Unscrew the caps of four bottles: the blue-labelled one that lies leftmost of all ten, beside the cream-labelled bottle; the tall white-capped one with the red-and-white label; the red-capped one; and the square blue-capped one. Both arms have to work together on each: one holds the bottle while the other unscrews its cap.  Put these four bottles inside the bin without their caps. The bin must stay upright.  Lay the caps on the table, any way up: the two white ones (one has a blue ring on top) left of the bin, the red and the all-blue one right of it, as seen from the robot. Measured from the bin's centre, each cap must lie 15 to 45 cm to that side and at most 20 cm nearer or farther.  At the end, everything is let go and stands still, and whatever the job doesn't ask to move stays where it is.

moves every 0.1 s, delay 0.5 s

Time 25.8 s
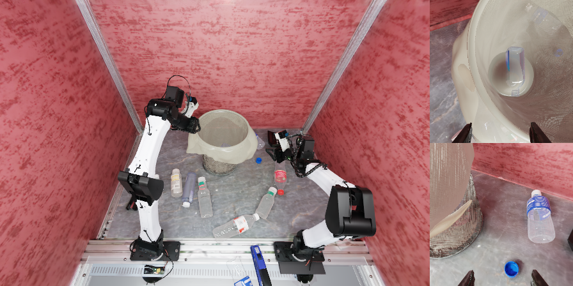C550 R572675389445547570581508558044 L477644389539582543588482456048

R467467477497489501500 L471514477494491498500
R468470479497491501500 L472514481495490499500
R470470480498493500500 L473514484496490500500
R471471482498495500500 L473517485496488501500
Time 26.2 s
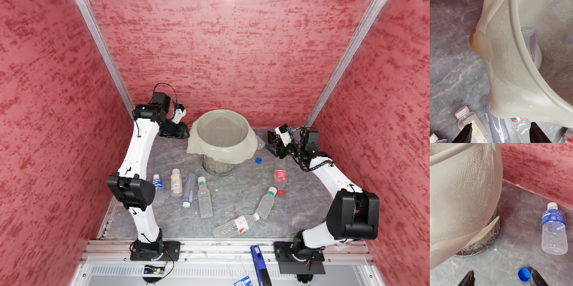C550 R567664387436546562573510567044 L465650383537586536591476466048

R473472484498497499500 L472520486496487502500
R475474486 L471521486497486503500
R477476488 L471520488497486504500
R478479489497502499500 L471520489498486505500
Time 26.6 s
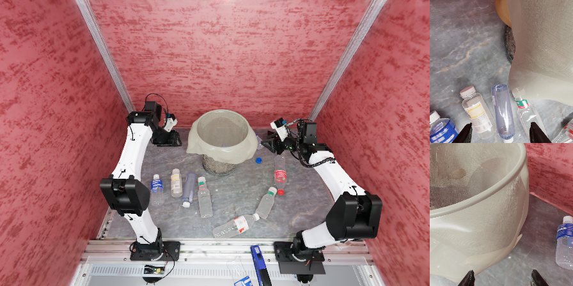C550 R559655385431546556566511574044 L456659377533590529593473477048

R478481490497503498500 L471520489498486506500
R478482491497504498500 L471522488498486506500
R479483492497505497500 L470522489498485507500
R480486494497506497540 L470522490498485508500
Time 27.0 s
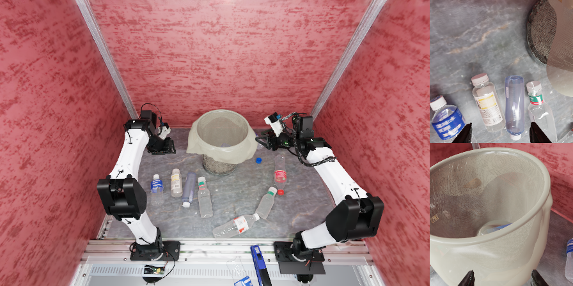C550 R550646383428545553563509577044 L448670373527593525596475490048

R481488496497507497540 L470523490498485509500
R483490496497508496528 L470522490498486509500
R485491496497508496508 L472519490499487508500
R489493496497507497505 L476513492500489507500
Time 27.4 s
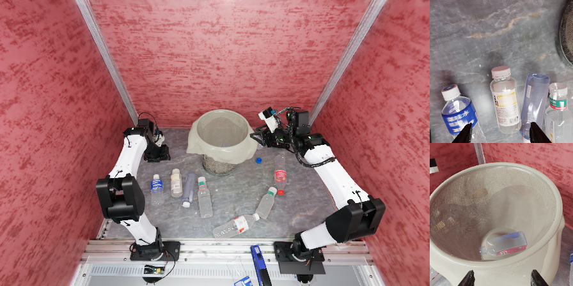C550 R543639381429545554563507577044 L441679370520596521598480501048

R492495496498507497500 L480511493500490506500
R494497496497506497500 L484509494500492505500
R493497496498505497500 L486509494500492504500
R494497496498505498500 L488508493499493503500
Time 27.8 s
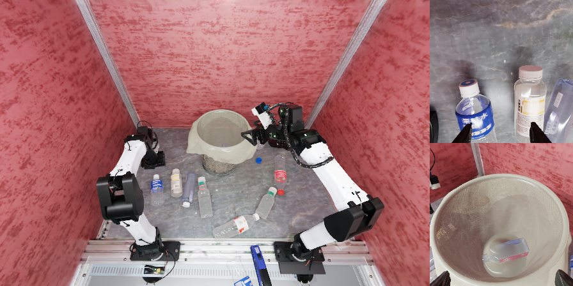C550 R535633381433546558567504575087 L432691367509598517598489514048

R495498495498504498500 L489507493499494503500
R496499495498503499500 L491506493499494502500
R496498495498503499500 L492508492498495501500
R495497495498503499500 L493509492498495501500
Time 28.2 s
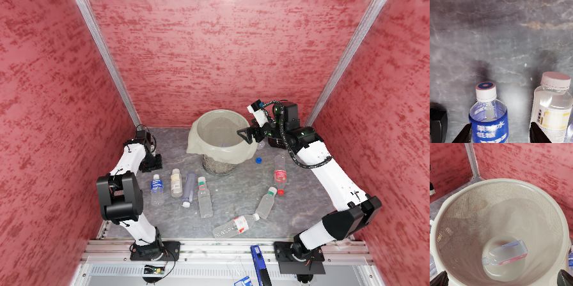C550 R532630381437548561570502571089 L427696366501599517598495521048

R494496495499503499500 L493510492498495501500
R495497494 L495508492498496501500
R498500494 L496506492498496500500
R499500495 L496503493498496500500
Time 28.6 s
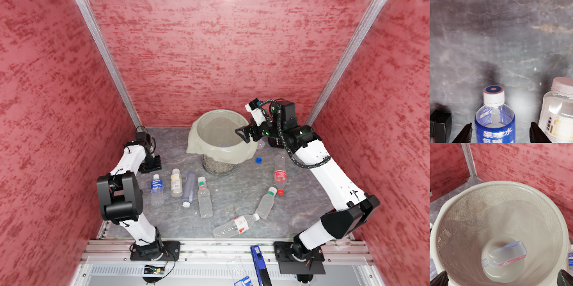C550 R531629381439548563572501569089 L424698366498599517597498523048

R499500494 L497503493498496499500
R499500494 L497503492498496499500
R499499495 L497502492498496499500
R499498496 L498502493498497499500
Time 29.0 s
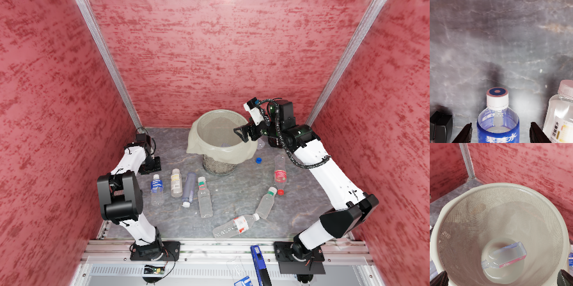C550 R529628381441549564573500568089 L423700366496599517597500524048

R500497497 L499500495
R500497498 L501499496
R501497498 L501499496
R501497498 L501499497
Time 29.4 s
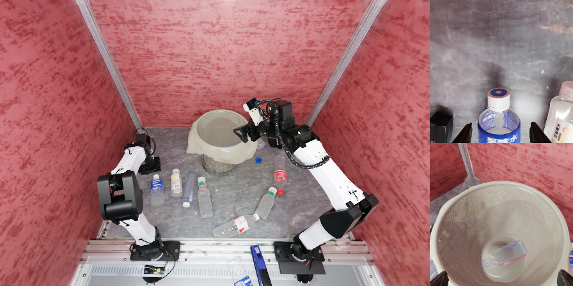C550 R529628381441549564574500567089 L423700366496599517597500525048

R501497498 L501499499
R501497499
R501497499 L500498500
R501497499 L500498501
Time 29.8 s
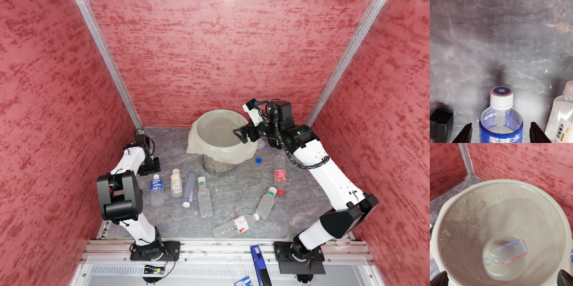C550 R529629380442550564574501567089 L422701365496599515596499528048

R501497499 L500498501
R501498499 L500498501
L500498501
L500498501
L500498501
hold
